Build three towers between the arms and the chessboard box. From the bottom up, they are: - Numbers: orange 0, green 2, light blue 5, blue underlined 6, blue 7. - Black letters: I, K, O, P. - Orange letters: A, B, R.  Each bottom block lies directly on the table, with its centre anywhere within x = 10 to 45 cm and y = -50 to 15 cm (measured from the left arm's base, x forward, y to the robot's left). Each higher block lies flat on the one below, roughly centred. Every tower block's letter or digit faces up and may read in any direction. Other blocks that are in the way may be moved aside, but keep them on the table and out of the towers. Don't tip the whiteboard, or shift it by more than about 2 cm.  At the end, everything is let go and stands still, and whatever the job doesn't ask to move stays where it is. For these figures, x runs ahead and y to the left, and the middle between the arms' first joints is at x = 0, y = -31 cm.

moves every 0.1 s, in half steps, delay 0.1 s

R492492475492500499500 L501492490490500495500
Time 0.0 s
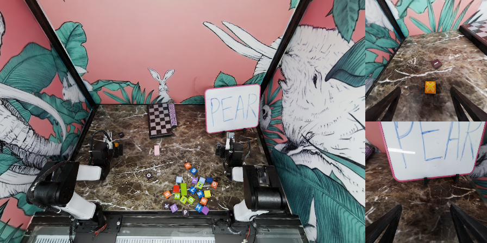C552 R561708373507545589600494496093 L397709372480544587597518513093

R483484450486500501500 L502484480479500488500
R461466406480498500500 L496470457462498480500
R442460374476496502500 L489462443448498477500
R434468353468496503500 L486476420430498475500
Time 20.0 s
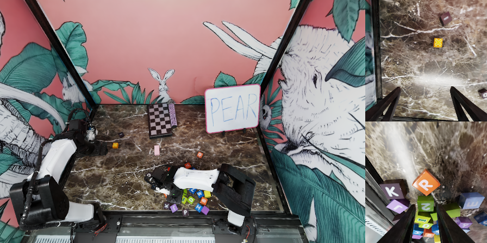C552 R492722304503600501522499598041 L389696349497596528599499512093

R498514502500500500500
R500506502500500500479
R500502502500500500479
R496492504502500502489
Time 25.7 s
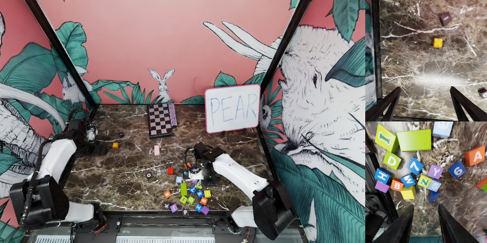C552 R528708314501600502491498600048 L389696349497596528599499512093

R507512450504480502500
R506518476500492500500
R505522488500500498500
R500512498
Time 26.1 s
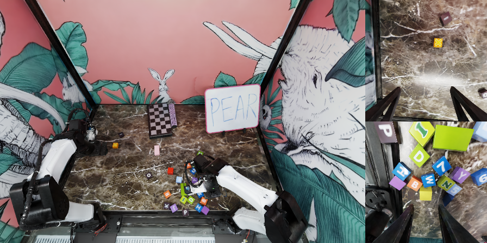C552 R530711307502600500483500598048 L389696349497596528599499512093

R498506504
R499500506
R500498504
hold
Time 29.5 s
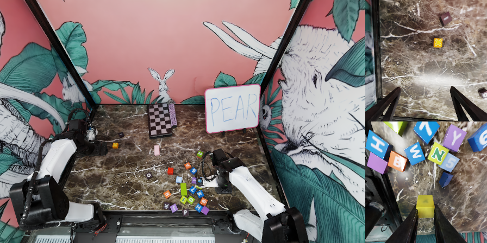C552 R544711312501600505497495600029 L389696349497596528599499512093

R507528495494496499490
R500518496
R498510500
R498504502
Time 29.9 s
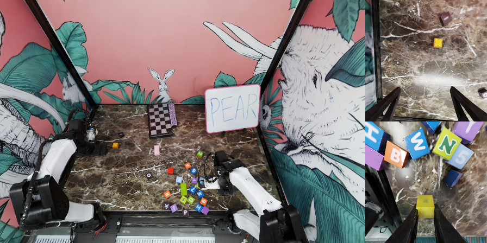C552 R546715311502600502497498600029 L389696349497596528599499512093

hold
hold
hold
hold
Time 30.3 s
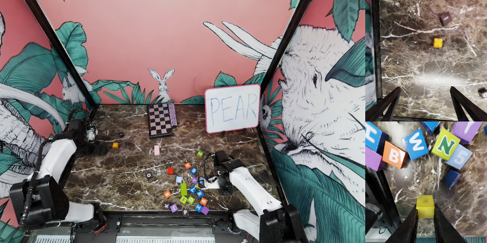C552 R546715312502600502496498600029 L389696349497596528599499512093

hold
hold
hold
hold
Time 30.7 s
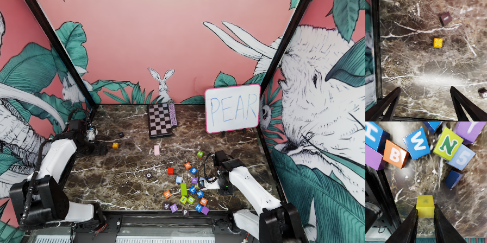C552 R546715312502600502495498600029 L389696349497596528599499512093

R497510506
R497520514502498502490
R499528510
R500530504500498502490
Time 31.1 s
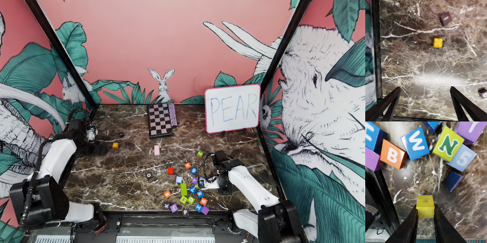C552 R546718312502600501494499600029 L389696349497596528599499512093

R500522500
R500516500
R500508500500500500516
R500504500500502500516
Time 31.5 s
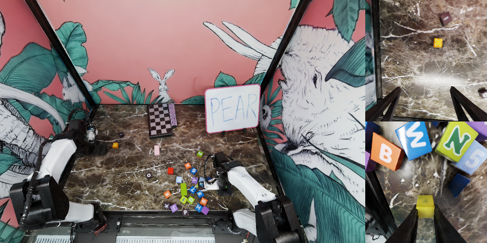C552 R546720312502600500494500600032 L389696349497596528599499512093

R498496504502502500512
R497490508
R498472500500506500500
R499454492496510500500
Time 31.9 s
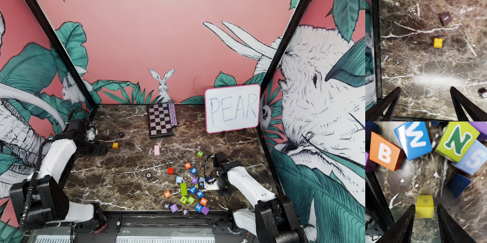C552 R546720312502600500494500600043 L389696349497596528599499512093

R478438504498522500493
R456432516500532500493
R406452537502544500500
R368474552502556502500
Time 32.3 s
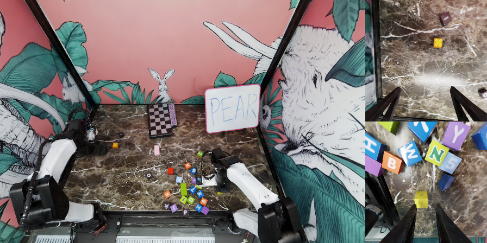C552 R539711316501600502502498600037 L389696349497596528599499512093

R358488553502556502500
R364488557506558505500
R397490550509546507500
R424496541509532507500
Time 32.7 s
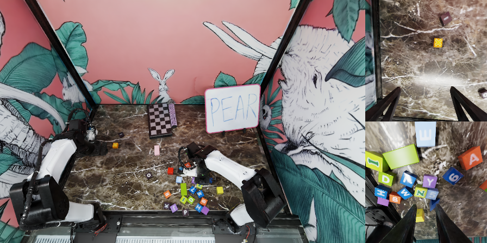C552 R518711323502600500520499598037 L389696349497596528599499512093

R468512515504520502500
R492522499500512498500
R498516496500506498500
R501512494
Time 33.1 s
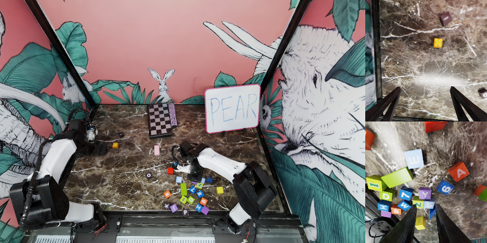C552 R515713324502600501527499596037 L389696349497596528599499512093

R498506498
R496504500
R498504500
R498504500
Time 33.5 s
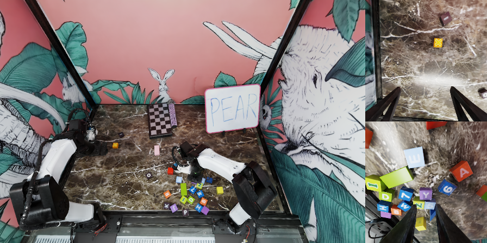C552 R515714324502600501527499596037 L389696349497596528599499512093

hold
hold
hold
hold
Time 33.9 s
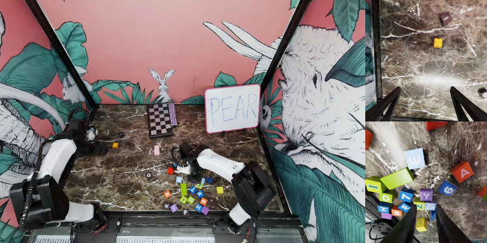C552 R515714324502600501528499596037 L389696349497596528599499512093

hold
R500506502502500500500
R496510504
R494512503
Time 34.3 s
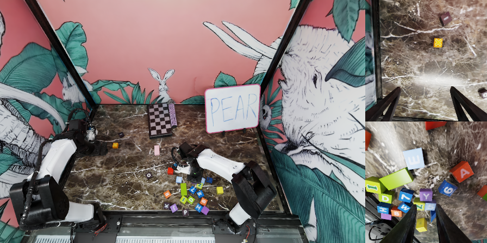C552 R515715324503600501528498596037 L389696349497596528599499512093

R493514505
R496516504
R498512504
R498512504
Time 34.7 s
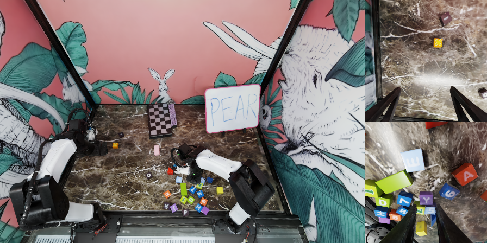C552 R514717324503600501528498596037 L389696349497596528599499512093

R498514504
R500512502
R500514502
R498512504
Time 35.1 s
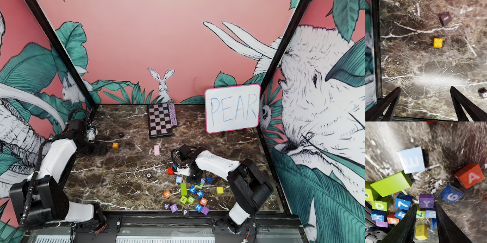C552 R515719324503600501528498596037 L389696349497596528599499512093

R498512504
R498512504
R500514502
R500512502
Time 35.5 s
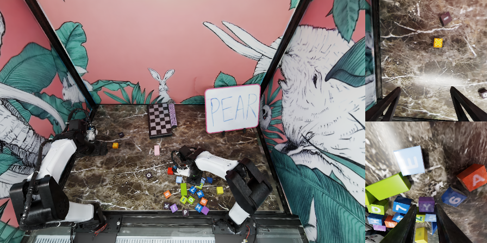C552 R514722324503600501528498596037 L389696349497596528599499512093

R502510500
R500508502500500500500
R500504502
hold
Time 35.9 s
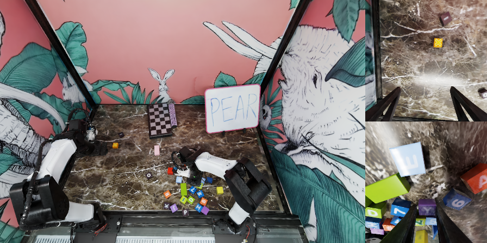C552 R515723323503600501528498596037 L389696349497596528599499512093

hold
hold
hold
R500498502500500502483
R500498502500500502483
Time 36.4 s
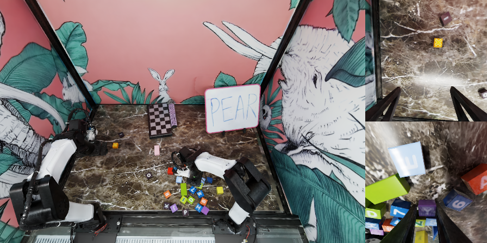C552 R515723323503600501528499596029 L389696349497596528599499512093

R495492506502500502491
R491484509504500504492
R498464502502502502492
R506444497498506500492
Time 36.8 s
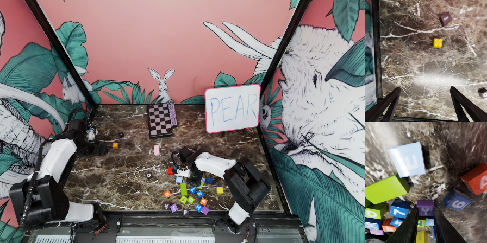C552 R515723323503600500528499596029 L389696349497596528599499512093

R509420509500522502490
R510404521504538504490
R520428540502570502490
R533456553500594500490
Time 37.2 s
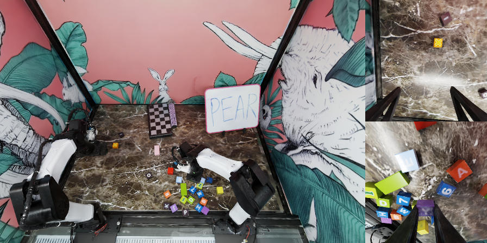C552 R515712327502600502542497591029 L389696349497596528599499512093

R547478553496608500490
R553490551496614500490
R560492542498614502490
R563490536502612504490
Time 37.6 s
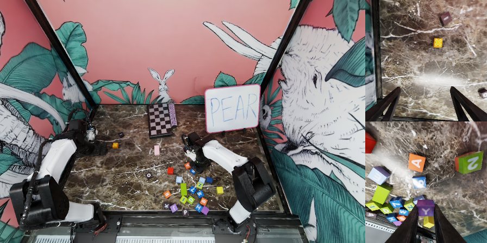C552 R524711335503600500583498555029 L389696349497596528599499512093

R559490532506600505490
R553494529507588507490
R538516518504562504490
R529536509502544502490
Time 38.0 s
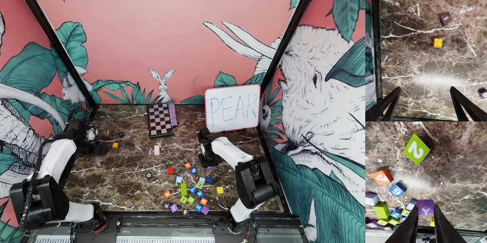C552 R534712340503600499599497512029 L389696349497596528599499512093

R512536499500522502490
R503532494498510500490
R498518500
R496508504
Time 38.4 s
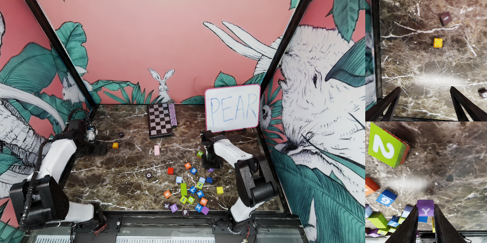C552 R535717338503600497600497504029 L389696349497596528599499512093

R498502504
hold
hold
hold
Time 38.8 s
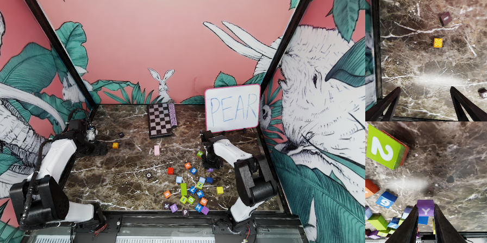C552 R535718339503600498600497503029 L389696349497596528599499512093

R499512506
R499524512502502502490
R499530508
R500532504
R500522502500500502490
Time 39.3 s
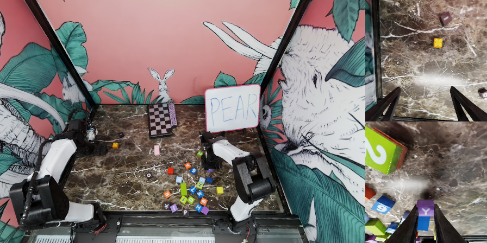C552 R535722339503600497600497503029 L389696349497596528599499512093

R500514504
R500506504500500500514
R502502502500500500513
R499494506504500502509
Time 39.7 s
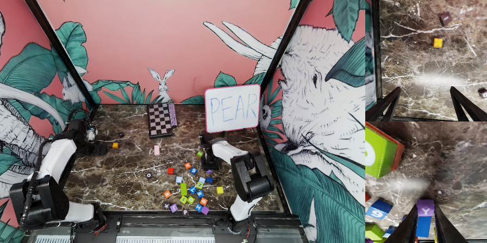C552 R535723339503600497600497503041 L389696349497596528599499512093

R499486512
R500464502502502500500
R501442492500506500500
R491416485502520502508
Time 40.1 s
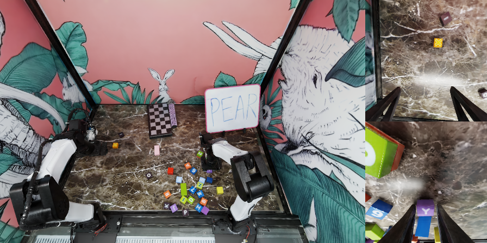C552 R535722338503600496600497502041 L389696349497596528599499512093

R482398482508532503508
R467418451506548503500
R454450417502558502500
R453478405496560502500
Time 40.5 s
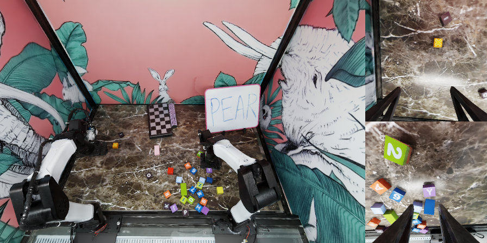C552 R530710334501600501599500485048 L389696349497596528599499512093

R459494408494562501500
R468502441500548502500
R475506465504532502500
R489514485502518500500
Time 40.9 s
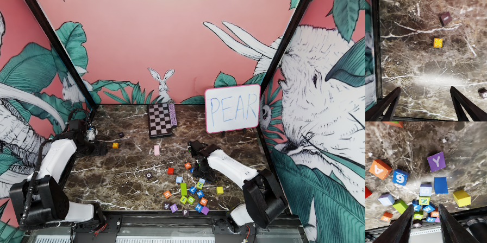C552 R523712321501600497594498465048 L389696349497596528599499512093

R499518494500508498500
R500512500
R500508500
hold
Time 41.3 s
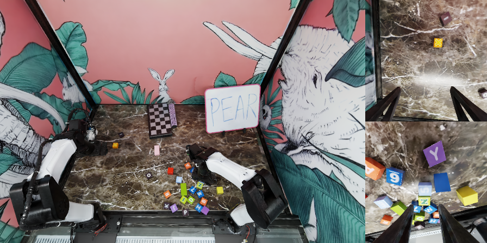C552 R523714320501600496592498461048 L389696349497596528599499512093

hold
hold
hold
hold
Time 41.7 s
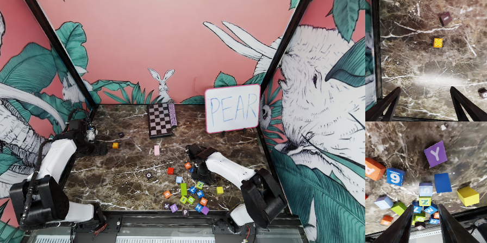C552 R523714320501600497592498461048 L389696349497596528599499512093

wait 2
R501514506502500500500
R499528514504498502500
R499540512
R499542512
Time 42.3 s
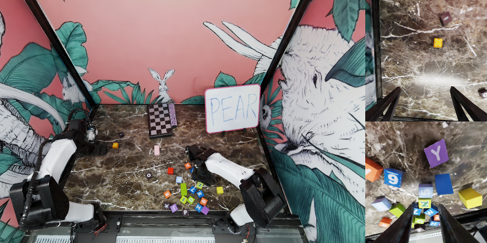C552 R523718320501600497592498461048 L389696349497596528599499512093

R499536510502498500500
R499530508
R501522508
R504516504500496500500
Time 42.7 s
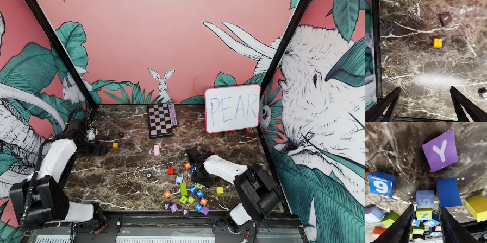C552 R523723320502600496592497461048 L389696349497596528599499512093

R502502522502496500500
R500494540506496503500
R503490549506498503500
R503488551508498503500
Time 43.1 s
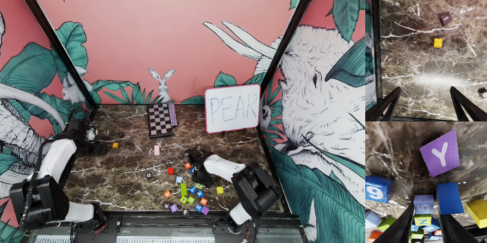C552 R524724322502600496592497461048 L389696349497596528599499512093

R501490536506496503472
R498492524504496502472
R496488518504496502485
R496486516504498502493
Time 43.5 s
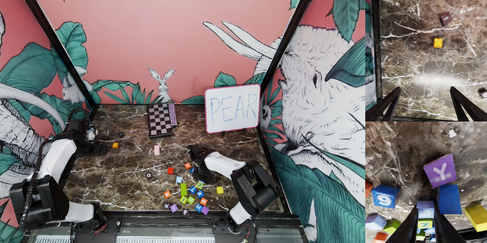C552 R524724325501600497592498461029 L389696349497596528599499512093

R506468505500498500493
R513450493496498498492
R514432505492498495490
R512420519490498495490
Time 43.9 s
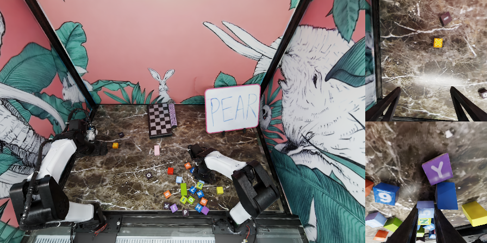C552 R525720324503600495592496461029 L389696349497596528599499512093

R508418567494502497490
R505424599496504498490
R504454621496506498490
R504476625496506500490
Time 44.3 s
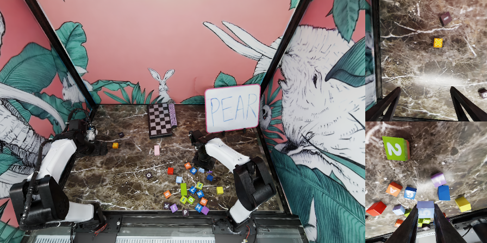C552 R524708341501600496590497457029 L389696349497596528599499512093

R505488615498506500490
R504488607500506500490
R500490584506502503490
R498496566508500503490
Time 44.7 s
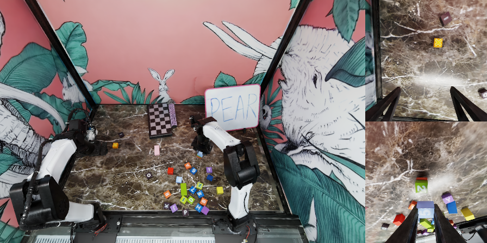C552 R523708360501600498588499452029 L389696349497596528599499512093

R502512524500500500490
R504524504496500500490
R504518498
R504512500
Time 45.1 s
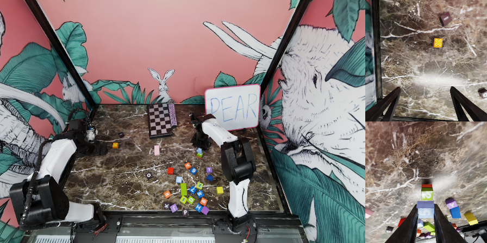C552 R523710361501600497587498452029 L389696349497596528599499512093

R502506502
R502506504
R502506504
R504506504
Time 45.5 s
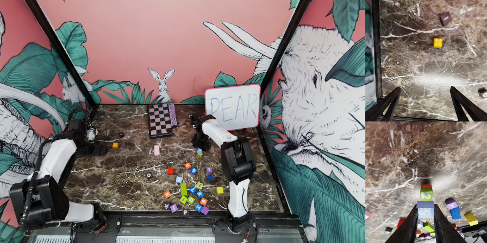C552 R523710361501600497587498452029 L389696349497596528599499512093

R504506502
R504504502
hold
hold
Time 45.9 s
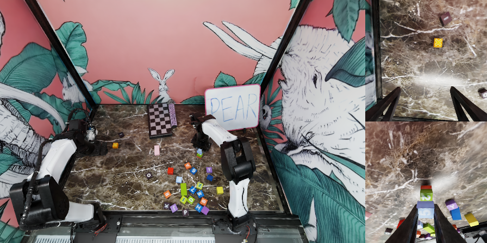C552 R523711362501600497587498451029 L389696349497596528599499512093

hold
hold
hold
R498514502
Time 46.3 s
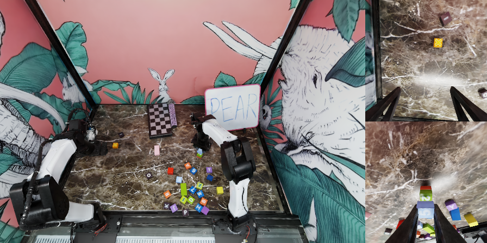C552 R523711362501600497588498452029 L389696349497596528599499512093

R496528502
R498536500
R498536498
R498526498500502500490
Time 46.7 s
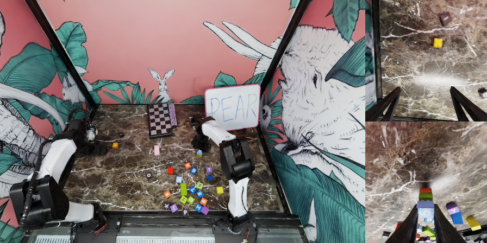C552 R523716361501600495588497452029 L389696349497596528599499512093

R498516500
R498510498500502500514
R498510498500502500513
R498498504504502500509
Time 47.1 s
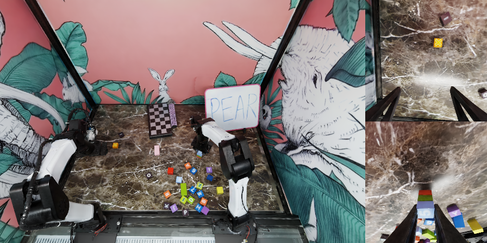C552 R524717361501600496588497452041 L389696349497596528599499512093

R495480508506502503500
R498456502504496500500
R501432494502492500500
R495408491506474503508
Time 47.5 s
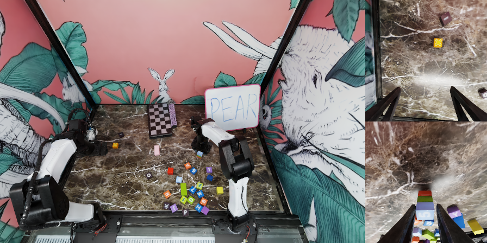C552 R524716361501600495588496453041 L389696349497596528599499512093

R489392489510456503508
R479410466510428503500
R473436449510404503500
R465462428506386501500
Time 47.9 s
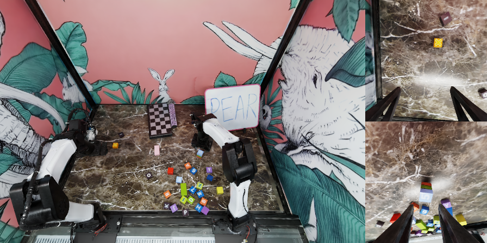C552 R522705359500600499598499478048 L389696349497596528599499512093

R466478418504378498500
R465480428508374499500
R462478436512374503500
R463492450514388505500
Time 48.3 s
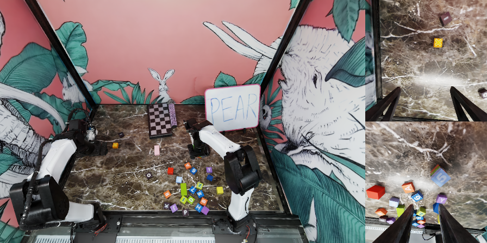C552 R518705347502600497595499530048 L389696349497596528599499512093

R466508457514402505500
R477532466508430503500
R482546474504454500500
R489536489504476500500
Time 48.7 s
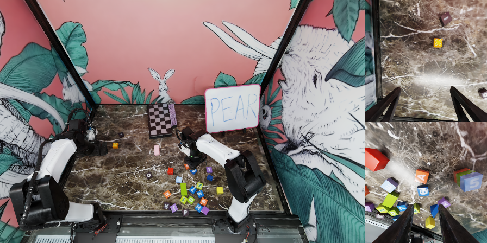C552 R514711337503600498571499571048 L389696349497596528599499512093

R494524495504492500500
R494512499
R496504500
R496500500
